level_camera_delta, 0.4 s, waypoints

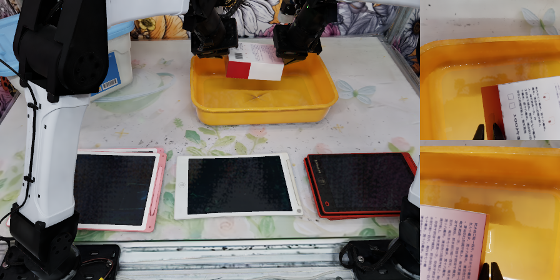R 174 433 644, -19 91 37, 98 15 13, 4. L 28 415 652, 27 82 50, 96 -25 -10, 9. Camera 547, -1 75 67, 100 1 0

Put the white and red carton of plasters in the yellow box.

R490481505507493513501 L541502494499504495499
